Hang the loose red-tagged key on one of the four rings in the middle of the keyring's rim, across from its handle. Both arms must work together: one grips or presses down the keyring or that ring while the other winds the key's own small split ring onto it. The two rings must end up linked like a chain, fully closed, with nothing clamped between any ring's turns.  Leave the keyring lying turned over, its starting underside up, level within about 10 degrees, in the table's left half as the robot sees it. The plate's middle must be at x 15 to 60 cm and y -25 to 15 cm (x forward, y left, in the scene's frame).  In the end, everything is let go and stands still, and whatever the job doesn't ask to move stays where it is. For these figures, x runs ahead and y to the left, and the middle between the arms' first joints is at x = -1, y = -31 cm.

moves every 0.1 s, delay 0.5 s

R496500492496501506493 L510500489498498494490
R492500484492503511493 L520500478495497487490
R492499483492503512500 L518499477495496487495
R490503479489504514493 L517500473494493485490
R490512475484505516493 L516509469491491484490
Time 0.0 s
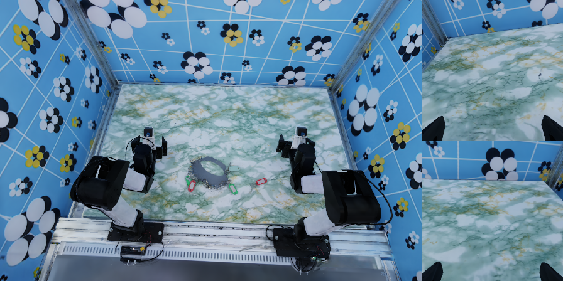C560 R586708373513531594599495488092 L436711375490529595598517505093

R492513478485505514500 L512512471491491486495
R492509477486506515493 L512511470490490485491
R491508477485507517493 L511512467489489484491
R492504481488506514500 L508509472491490487494
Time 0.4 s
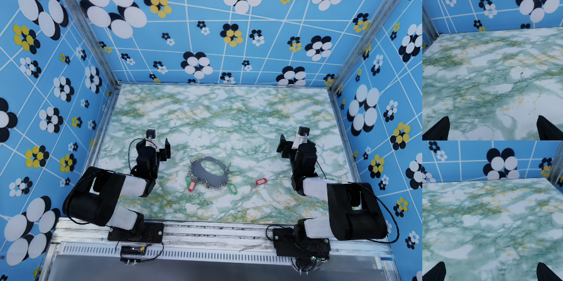C560 R584705369511535593599504486083 L443708369494532594600506504079

R491500481488506515492 L511507471491489486490
R490502478486506516492 L512507470490488485490
R490502481488505514500 L510503476492489488495
R488500480488505516493 L511500475493488486490
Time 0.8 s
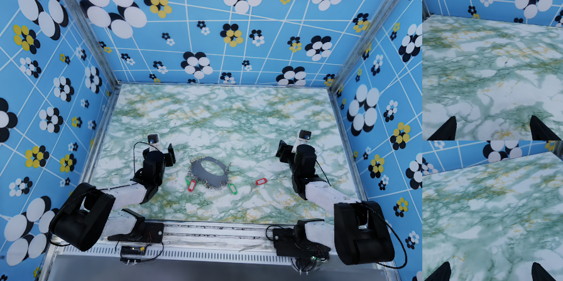C560 R580708362508548587597517482074 L451709360497541591599490507066

R487502477486505517493 L511502472492487485490
R488500480488504515500 L508501476493489488495
R487498479488504516493 L509499475494488486490
R486499476487504517493 L510499473493487485490
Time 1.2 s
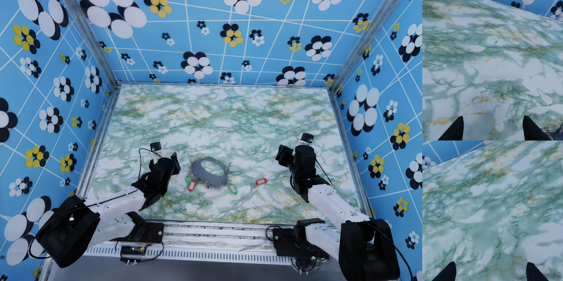C560 R577708356504558581592530474065 L459711350502550587596475512054

R487499480488504515500 L509498477495489488495
R486498478488504516492 L510497476495488487491
R485498476487504517492 L510498474494487486491
R487497479489503514500 L507498478495489489494
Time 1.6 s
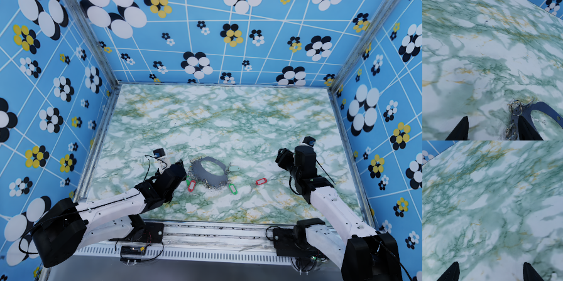C560 R575708351499565576586539467057 L465711343505556582591464519043

R486496478488504516493 L509499477495488488490
R484497476487504517493 L510500475494487487490
R486497479488503515500 L508499480496489490495
R485496476487503516493 L508499482496489489490
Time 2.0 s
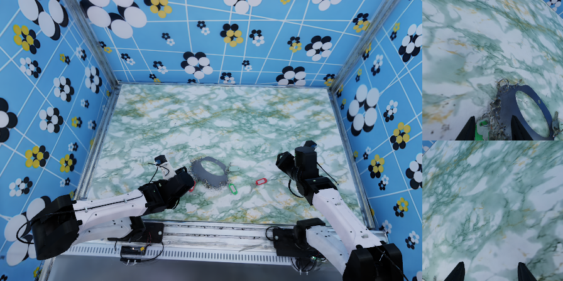C560 R571708344491572568577549459046 L474711332513562577582450527030

R484496473486504518493 L508501483497489489490
R483495469484505520489 L507507488498490491495
R482495467483505522492 L506511495499492494500
R482496467482506522489 L500515506501492496500
